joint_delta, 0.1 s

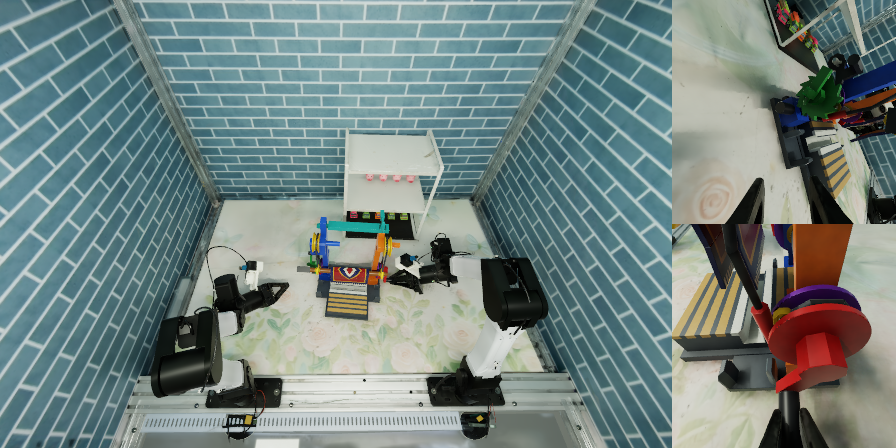R joints 2 107 53 -22 -62 -72, 318 -142 52, 7 89 -46, 99 -10 -5, 13. L joints 13 82 15 28 59 -23, 286 221 74, 58 -75 -32, -27 -54 79, 32. Camera -122 58 892, 63 -1 -78, -1 -100 0

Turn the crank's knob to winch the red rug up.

R506489500514534504487 L500500500500500501501
